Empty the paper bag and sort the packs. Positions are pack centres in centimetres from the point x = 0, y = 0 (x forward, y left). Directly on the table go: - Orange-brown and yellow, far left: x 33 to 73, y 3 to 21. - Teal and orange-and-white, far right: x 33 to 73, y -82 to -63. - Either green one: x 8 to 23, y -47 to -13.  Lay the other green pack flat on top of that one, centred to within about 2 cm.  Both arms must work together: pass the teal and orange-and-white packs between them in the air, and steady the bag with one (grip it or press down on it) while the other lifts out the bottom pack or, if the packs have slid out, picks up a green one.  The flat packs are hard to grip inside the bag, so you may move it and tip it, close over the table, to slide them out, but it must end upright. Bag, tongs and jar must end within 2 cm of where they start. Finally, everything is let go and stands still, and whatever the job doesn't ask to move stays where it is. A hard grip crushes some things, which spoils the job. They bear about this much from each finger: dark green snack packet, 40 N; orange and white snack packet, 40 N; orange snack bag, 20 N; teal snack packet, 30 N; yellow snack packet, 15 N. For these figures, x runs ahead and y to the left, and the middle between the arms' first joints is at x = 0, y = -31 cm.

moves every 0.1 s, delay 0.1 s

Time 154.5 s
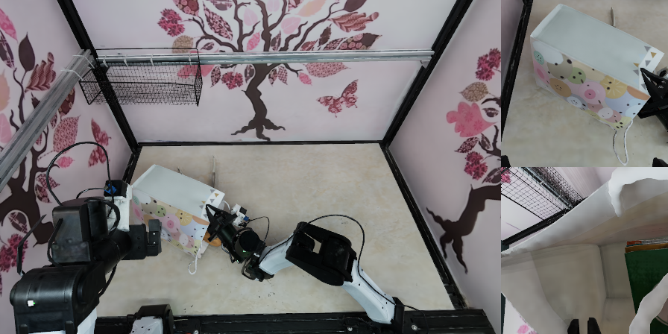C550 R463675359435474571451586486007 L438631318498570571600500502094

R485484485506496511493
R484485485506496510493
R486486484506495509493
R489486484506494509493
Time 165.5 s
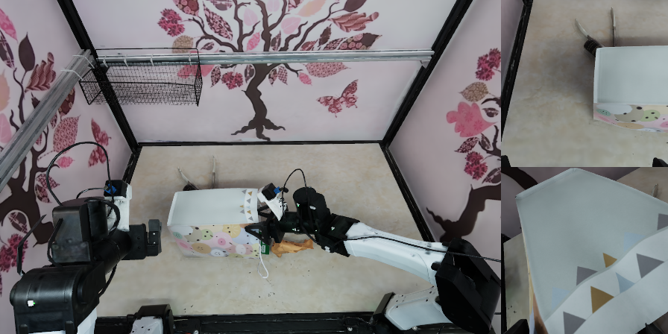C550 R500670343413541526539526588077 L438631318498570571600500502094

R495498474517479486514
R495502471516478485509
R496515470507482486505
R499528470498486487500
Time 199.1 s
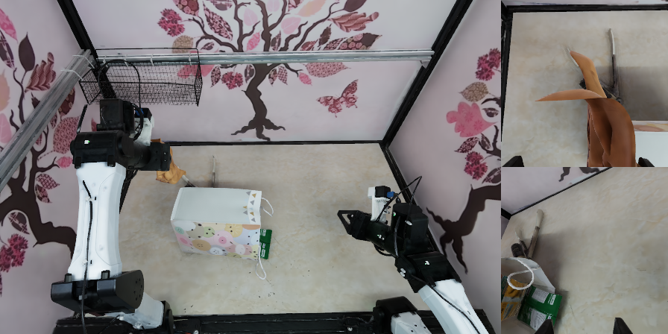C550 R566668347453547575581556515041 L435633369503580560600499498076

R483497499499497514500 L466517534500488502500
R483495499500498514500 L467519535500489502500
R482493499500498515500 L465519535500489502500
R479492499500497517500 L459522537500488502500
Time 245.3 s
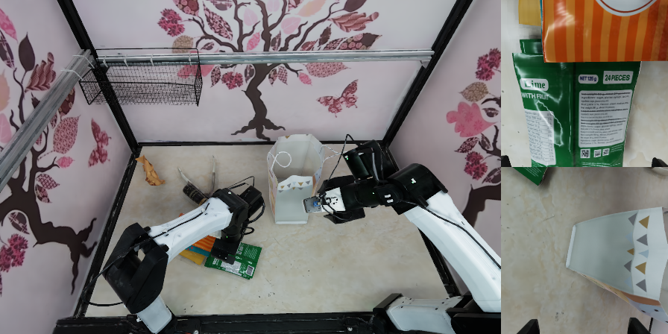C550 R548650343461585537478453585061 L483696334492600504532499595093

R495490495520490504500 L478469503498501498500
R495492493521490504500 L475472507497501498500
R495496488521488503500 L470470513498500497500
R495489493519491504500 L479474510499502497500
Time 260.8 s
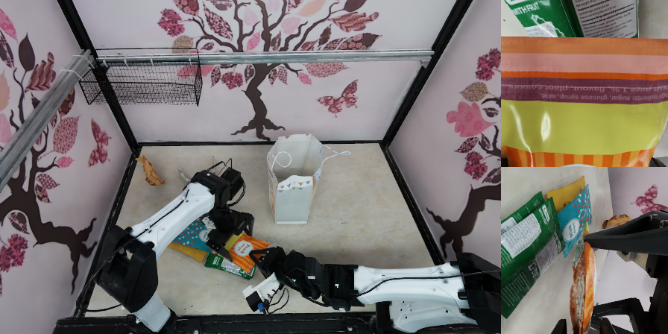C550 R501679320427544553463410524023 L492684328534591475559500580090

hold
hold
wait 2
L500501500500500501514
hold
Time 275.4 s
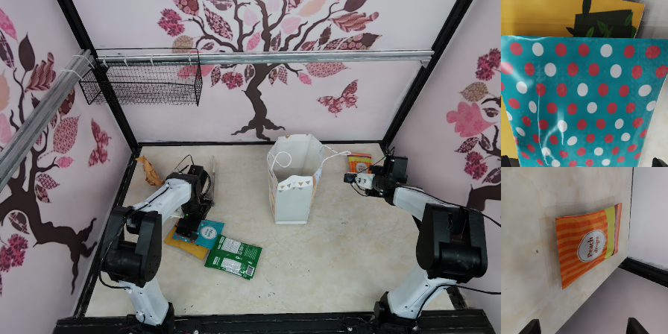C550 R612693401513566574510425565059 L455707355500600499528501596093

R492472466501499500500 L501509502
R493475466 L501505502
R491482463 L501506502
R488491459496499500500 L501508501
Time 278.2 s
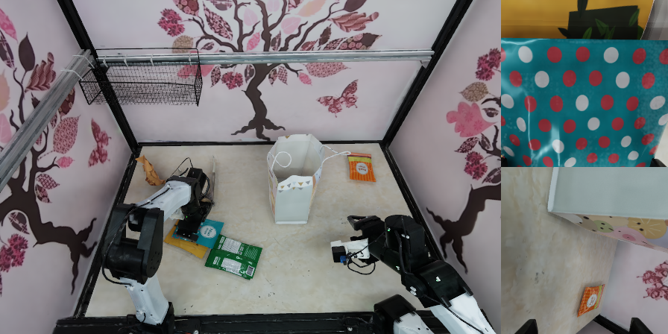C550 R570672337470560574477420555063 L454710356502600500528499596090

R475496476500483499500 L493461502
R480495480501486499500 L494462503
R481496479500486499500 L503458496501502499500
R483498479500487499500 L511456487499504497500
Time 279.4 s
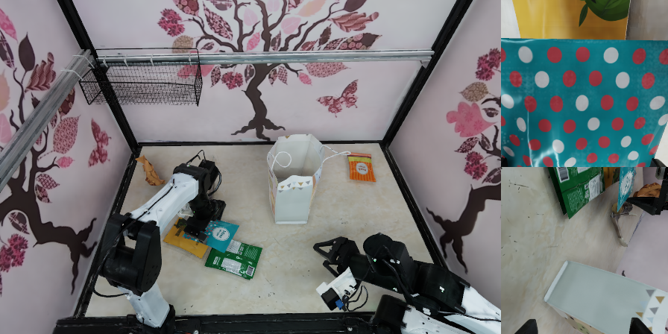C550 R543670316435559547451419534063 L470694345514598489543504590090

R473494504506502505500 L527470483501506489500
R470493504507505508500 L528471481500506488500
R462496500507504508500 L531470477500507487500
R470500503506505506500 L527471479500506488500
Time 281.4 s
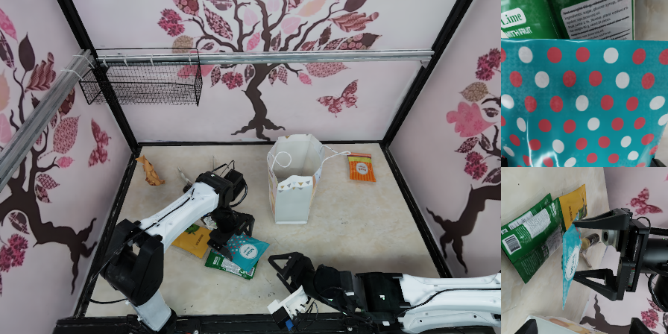C550 R515669310426544551463410525063 L492689330530592475560502580090

R504503502 L500484493500499497500
R503500502 L500489496
R502498501 L501494499
R501498500 L502497502
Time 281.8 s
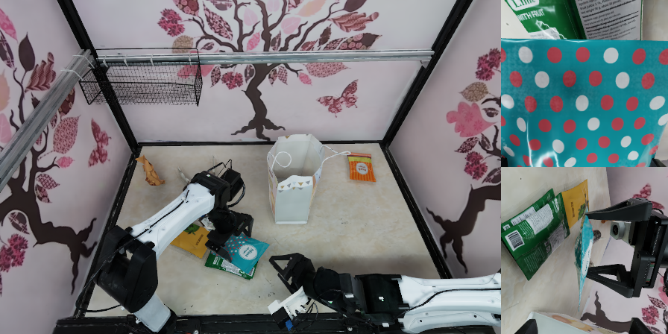C550 R516671310428544554463410524063 L492685328533591475559501581090

L502498504
L502498504
L501500503
L501501502
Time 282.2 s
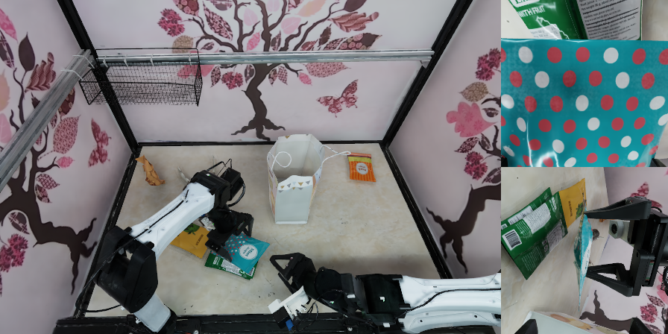C550 R516670310428543554464410524063 L492684328534591475559500581090

L501501502
L501501502
L500501502
L500502501
L500502501
L500502501
L500502501
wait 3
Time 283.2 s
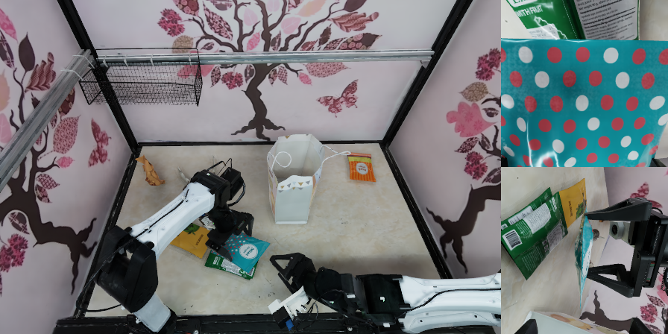C550 R516670310428543554464410524063 L492684328534591475559500581090

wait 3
R490506507
R480512514
R472517520
R468516523
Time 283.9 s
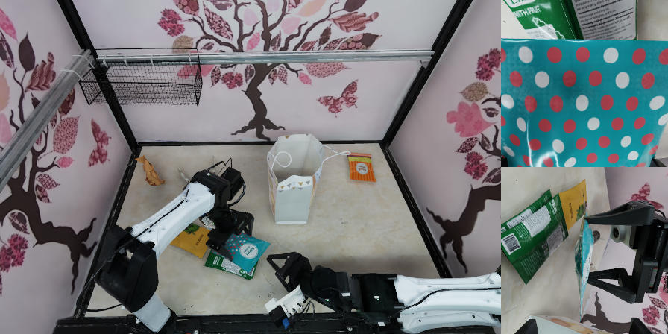C550 R514671311427543553464410525063 L492684328534591475559500581090

R467512522501498502500
R464505522502497505500
R472496516502497505500
R480487510503497506500
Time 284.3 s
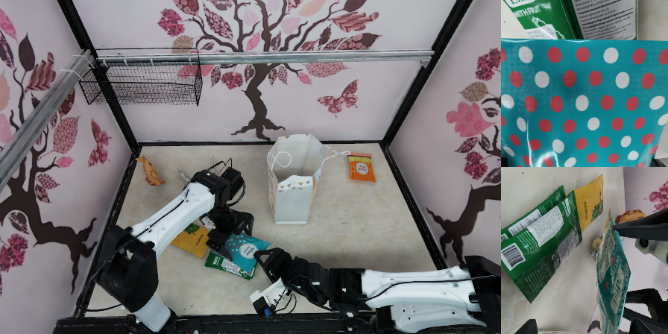C550 R506683319431549554459413527063 L491684329533591476559500581090

R486482505502498506495 L505497495498501497500
R489483505502499505495 L503498496
R491485505502499504491 L500499498
R492487505502499503491 L499499499
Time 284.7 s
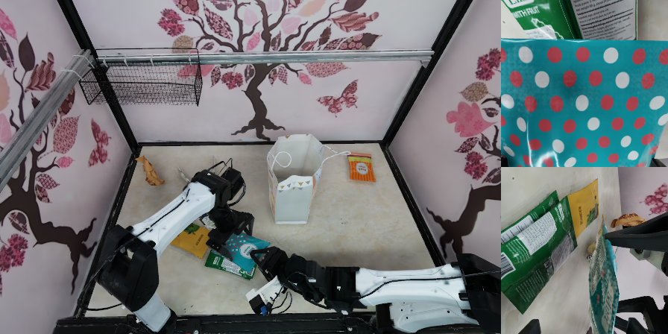C550 R503682319429547553461412526058 L492684328534591475559500581090

R494490504502500502491
R496495503501500501491
R499499502501500500492
hold
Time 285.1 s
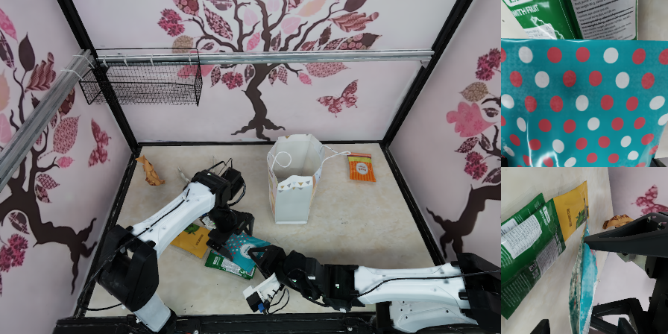C550 R501679320427544553464410525045 L492684328534591475559500581090

hold
hold
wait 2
R500501500500500500495
R500501500500500500495
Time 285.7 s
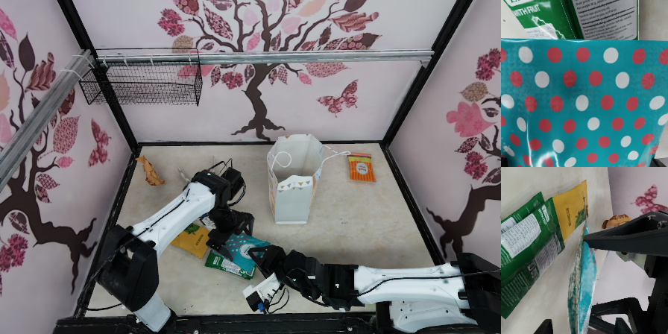C550 R501679320427544553464410524041 L492684328534591475559500581090

R501501500500500500491
R501501500500500500491
R501502500500500499491
R500501500500500500492
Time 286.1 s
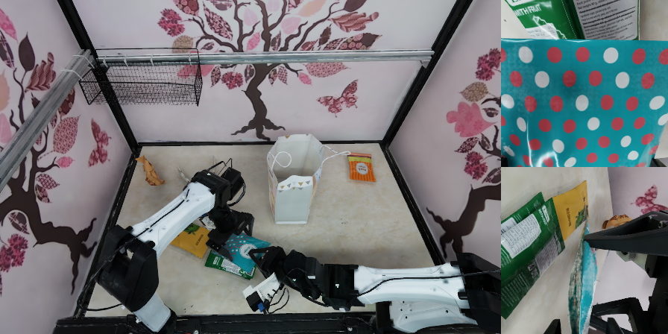C550 R501679320427544553463410524030 L492684328534591475559500581090

R500500500500500500494
hold
hold
hold
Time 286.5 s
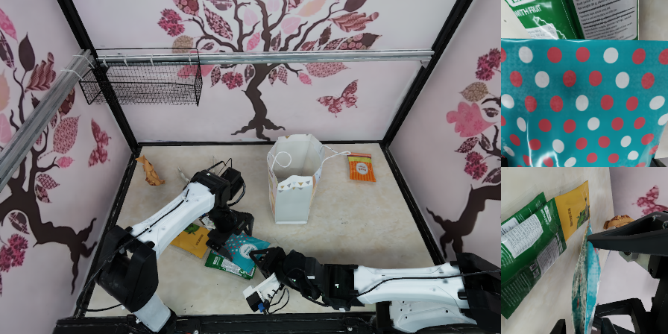C550 R501679320427544553463410524024 L492684328534591475559500581090

hold
R500499500500500500495
R500499500500500500495
R500499500500500500495
R501500500500500500491
R501500500500500500495
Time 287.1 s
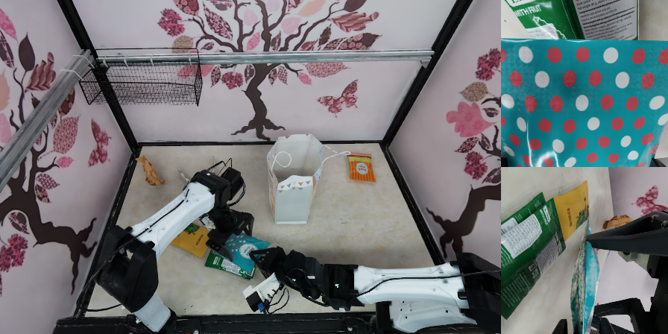C550 R501679320427544553463410524022 L492684328534591475559500581090

R501500500500500500491
R501500500500500500495
R501500500500500500495
R501500500500500500495
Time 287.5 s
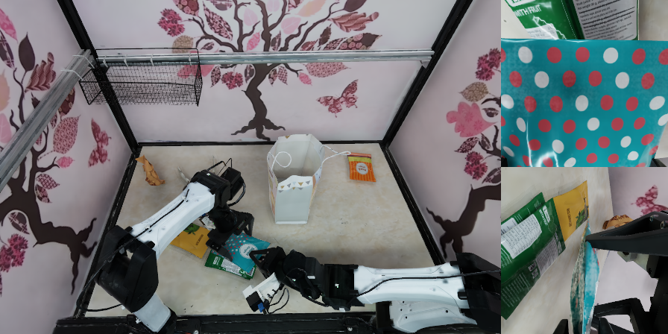C550 R501679320427544553463410524021 L492684328534591475559500581090

R501500500500500500506
L500501500500500500514
hold
hold
hold
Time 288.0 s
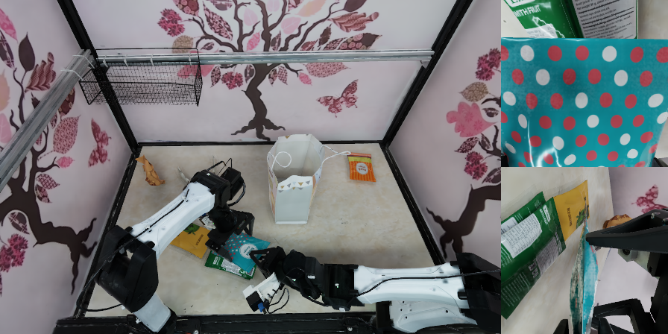C550 R501679320427544553463410524021 L492684328534591475559500581093

hold
hold
hold
hold
L495487504
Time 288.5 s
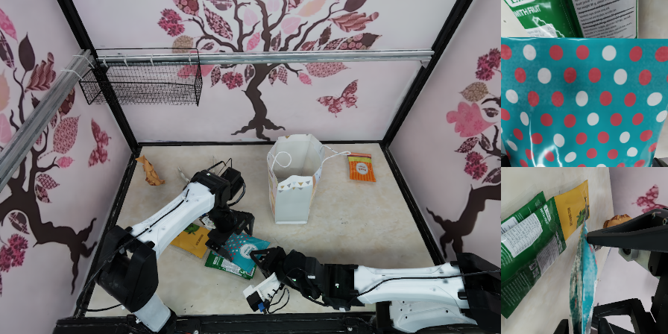C550 R501679320427544553463410524021 L492684328534591475559500581093

L489473508
L488467509
R513494498499497498500 L481480515502498503500
R527488496498494495500 L475500517502497507500
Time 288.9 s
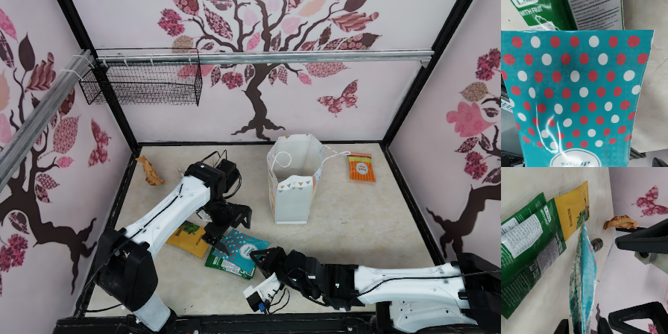C550 R501679320427544552463410524020 L490677331535591477559497581093

R538484493497491493500 L470513522504496509500
R529491492497492493500 L477512520504497508500
R529503487496491490500 L475514520504497508500
R532509485494491487500 L473517522505497509500
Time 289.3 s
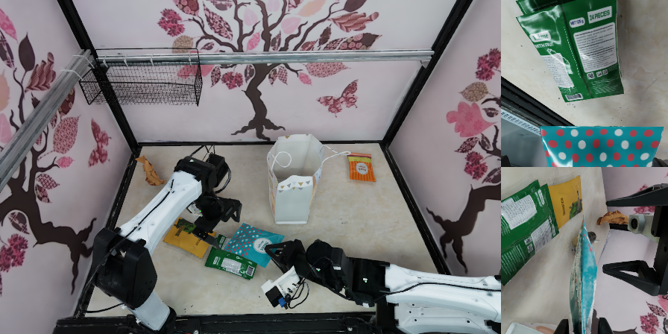C550 R512671320425544550462410523020 L483677335531593482556498583093

R540505485494491488500 L467519527506495510500
R530502487495492491500 L475516523505497508500
R530508489493495489500 L473516523505497508500
R532514489491497487500 L470517523505497509500
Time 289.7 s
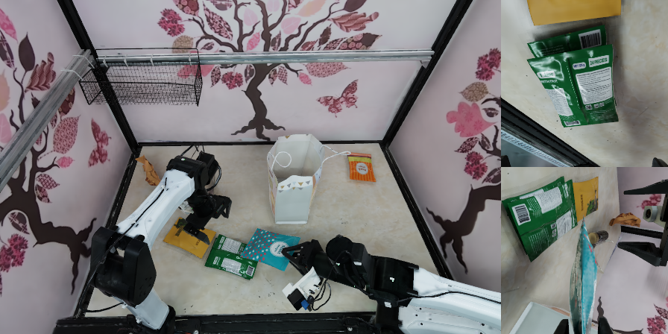C550 R523671318426551544455414524020 L474680341525596487552498585093

R540514491490499486500 L463518525506495511500
R540509493490502487500 L459519525506495512500
R537510494490504486500 L457519524506495513500
R532512495489505486500 L458517523506495512500
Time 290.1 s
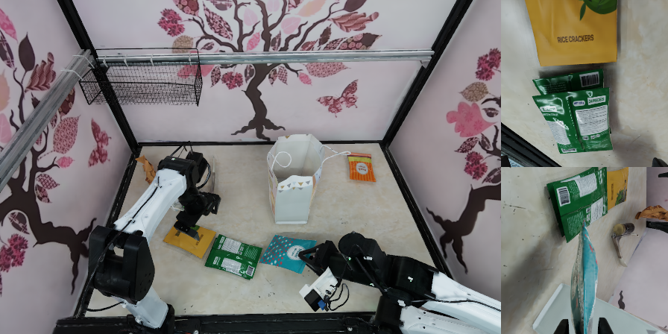C550 R535674318434562543447422532020 L464684346518598493547498588093

R534509495489506485500 L456517521505495513500
R537505494488508486500 L454516520505495513500
R536499493489508487500 L455515518504496513500
R539495492489510488500 L469512514503498510500
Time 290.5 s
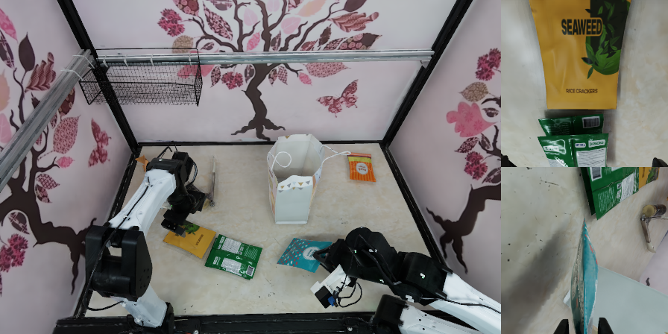C550 R546676318446573543441431543020 L451687350508600498541499591093

R543493491488513489500 L482509511502500507500
R539494491489512490500 L491507508501500505500
R537496496491515493500 L494506506501500504500
R536498502493517495500 L494506505501500503500
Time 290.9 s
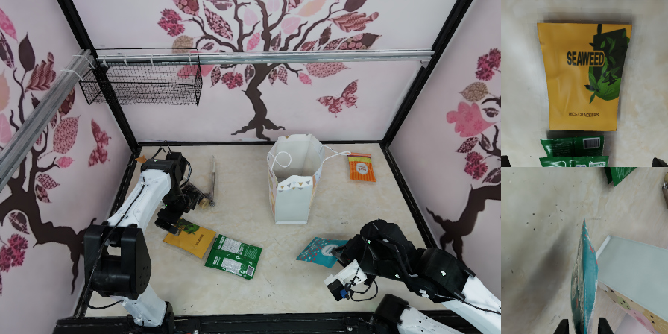C550 R556673319457578545444438554020 L447688352503600499540499591093

R538499508495521498500 L495506505
R536498510498522500500 L496505505
R533500509499521501500 L497503504
R530502509499520501500 L498501502
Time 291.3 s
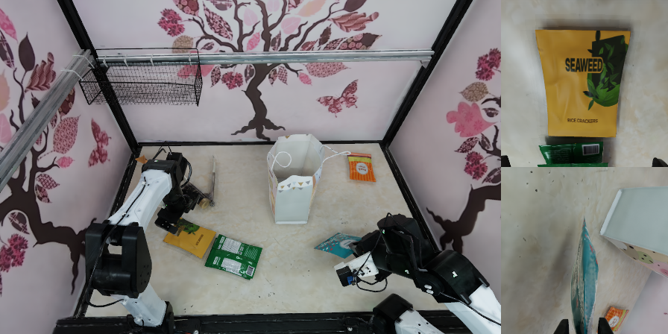C550 R569672323470580553458440568020 L446690352501600500541500591093

R531508509498521500500
R531513509498521500500
R531521511498521500500
R531524515498522501500
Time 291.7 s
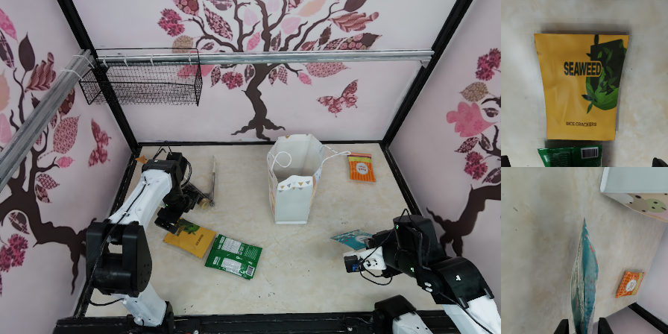C550 R581673327486578561479438576020 L445690353500600500540500591093

R522520514499516501500
R519522516501513501500
R518525519503512501500
R522531521503514501500
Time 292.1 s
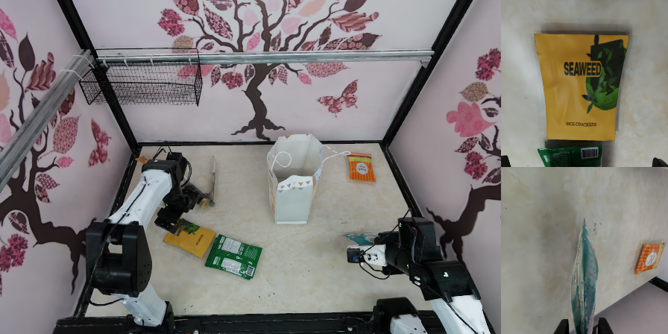C550 R590681330498579562494438579020 L445690353500600500540500591093

R515521517503510501500
R516516521508509501500
R520516526511510500500
R522519525511511500500
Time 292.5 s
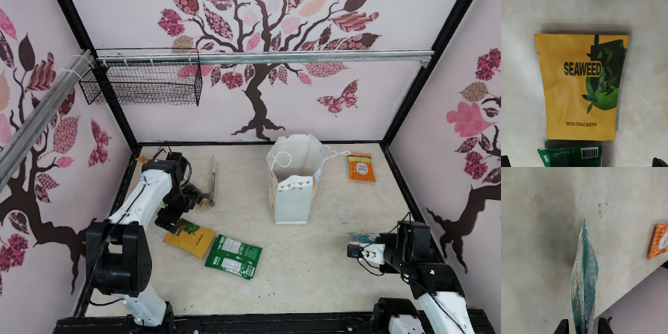C550 R596690334506577564504436577020 L445690353500600500540500591093

R520507530516509499500
R519492536522507498500
R518479538525506497500
R516466540527504496500
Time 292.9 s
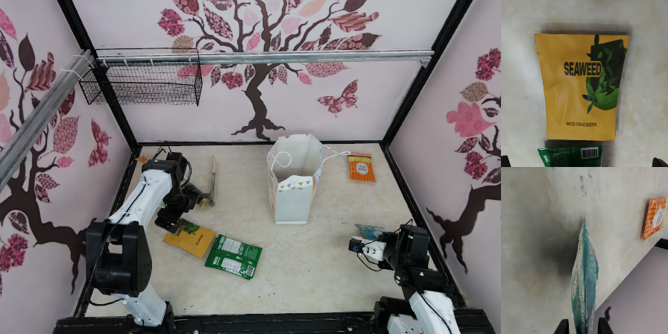C550 R603695341514567573510426567020 L445690353500600500540500591093

R510466534522502497500
R511475538518501497500
R512487542515501498500
R514495546513502498500
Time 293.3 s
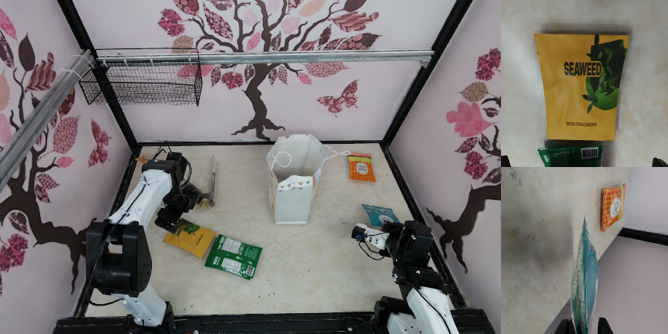C550 R607689351519552583509415551020 L445690353500600500540500591093

R512502544512501498500
R511503543512501498500
R512506541512501498500
R510499532511501499500
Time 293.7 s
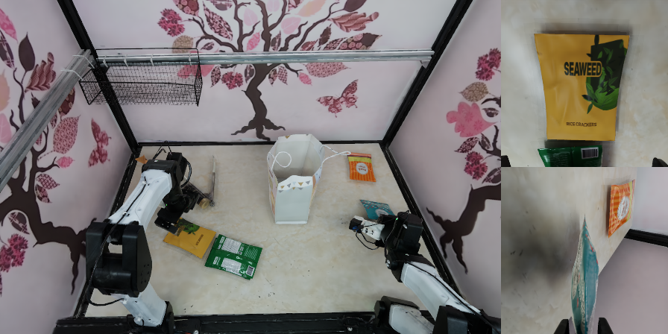C550 R610698361520553582510415552020 L445690353500600500540500591093

R509503528511501499500
R506511525509500499500
R506526525506500500506
R504520518504500500500
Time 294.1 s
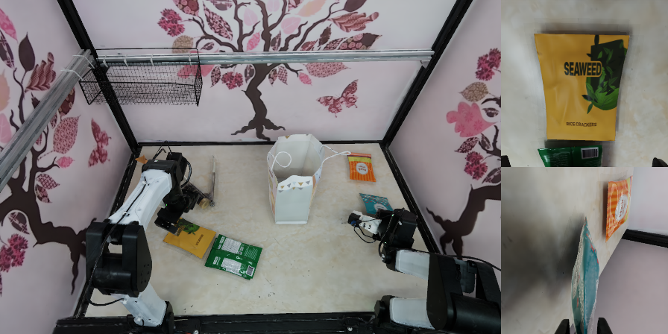C550 R613702368521549585509413548019 L445690353500600500540500591093

R501514508
R499509501
R499513499496500502514
R499516499494500503514
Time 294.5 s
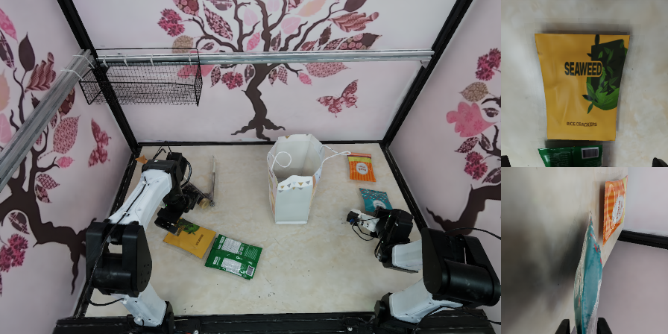C550 R614705373522544587508410543019 L445690353500600500540500591093

R499518499494500503523
R499517500495500502514
R496514486488500504516
R492508472481500506510
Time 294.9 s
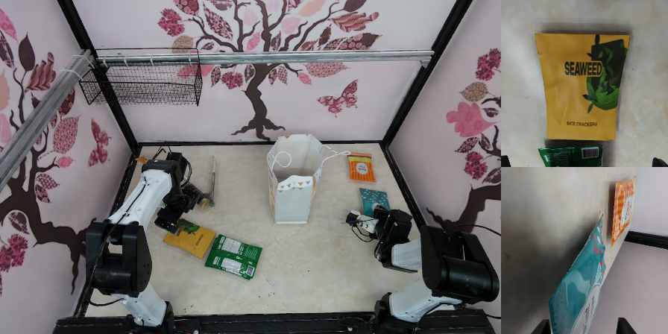C550 R614707372522546586509411545046 L445690353500600500540500591093

R490495464481500506510
R489491460481500506505
R489500461479500506500
R490508463479500506500
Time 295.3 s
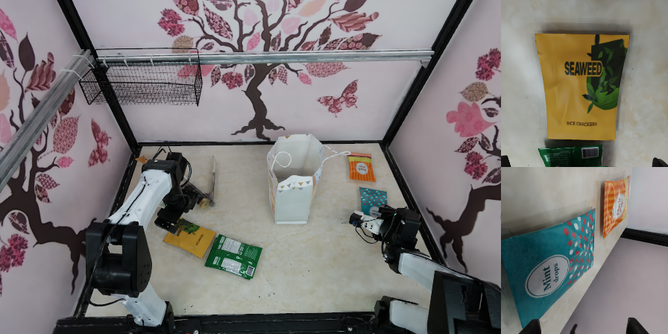C550 R612697365521551584510414550059 L445690353500600500540500591093

R491511468481500506500
R492509473484500505500
R493506478487500504500
R495504483490500504500
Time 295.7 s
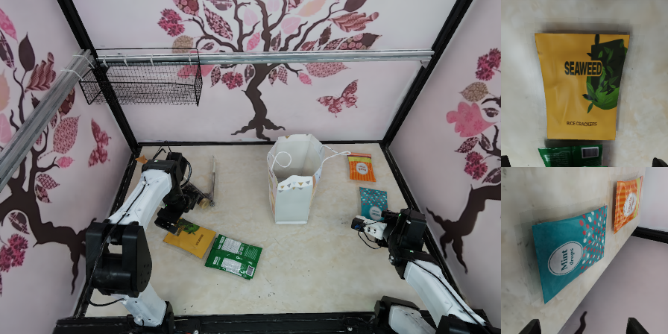C550 R610695358520559578512419558059 L445690353500600500540500591093

R495503486491500503500
R496503488492500503500
R496501490493500503500
R496500491494500503500
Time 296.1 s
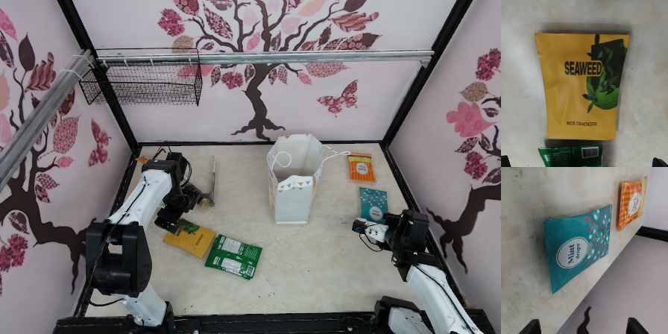C550 R609693354519561577512421560059 L445690353500600500540500591093

R496499491494500503500
R497500492494500503500
R497503494495500503500
R497505495495500502500
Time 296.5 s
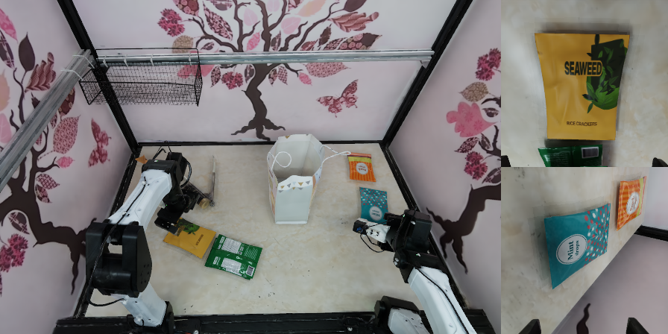C550 R609691353519562576512421560059 L445690353500600500540500591093

R498506496495500502500
R498506497495500502500
R498506497495500502500
R498505498496500502500
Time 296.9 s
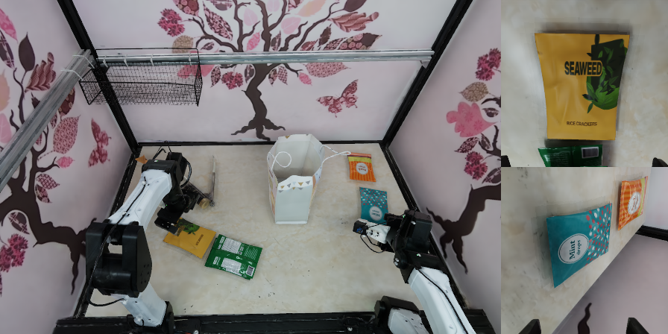C550 R609692352519563576513422561059 L445690353500600500540500591093

R498502499497500502500
R498502499
hold
hold
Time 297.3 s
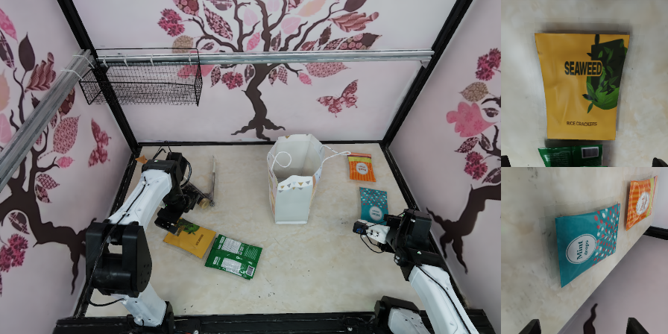C550 R609693352519566573514425564059 L445690353500600500540500591093

hold
hold
hold
L503515500
L505528500
